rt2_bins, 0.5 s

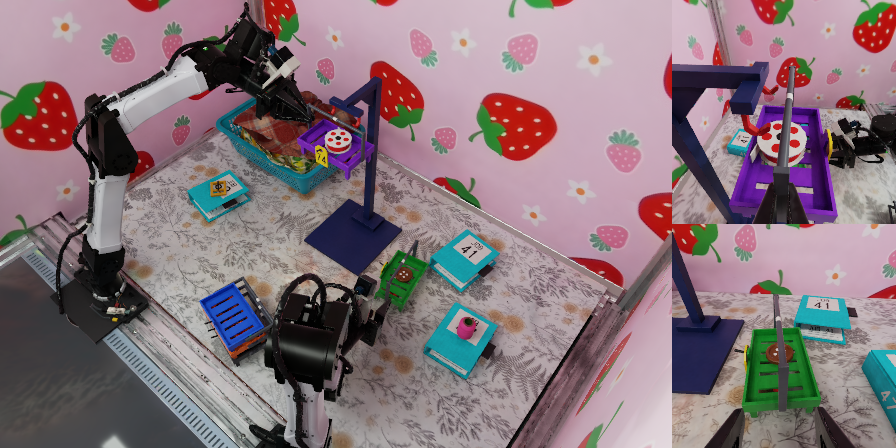R 331 -199 88, 97 9 -22, 9 -100 0, 48. L 424 64 373, 9 -97 -21, -100 -9 0, 8. Camera -173 -534 1025, 49 43 -76, 65 -76 -1

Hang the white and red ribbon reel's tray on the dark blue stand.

0 128 128 128 128 128 128 124 142 126 128 129 129 132 255
